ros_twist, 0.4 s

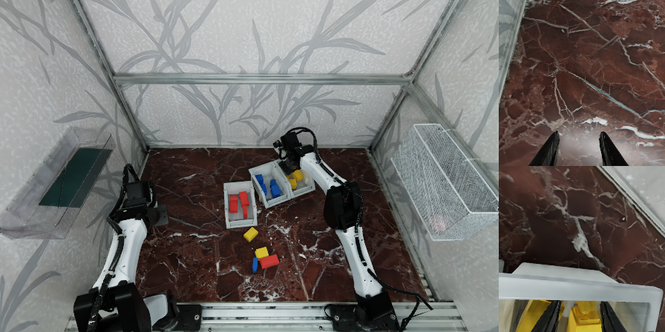R 585 -130 56, 50 -4 -86, 49 -81 32, 40. L 290 377 136, 46 12 -88, 24 -97 -1, 39. Camera -106 58 904, 63 0 -78, 0 -100 0

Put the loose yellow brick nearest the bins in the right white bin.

right_twist: {linear: {x: -0.026, y: 0.015, z: 0.204}, angular: {x: 0.14, y: -0.27, z: -0.07}}
right_gripper: {position: 0.039}
left_twist: {linear: {x: 0.000, y: 0.000, z: 0.000}, angular: {x: 0.00, y: 0.00, z: 0.00}}
left_gripper: {position: 0.039}
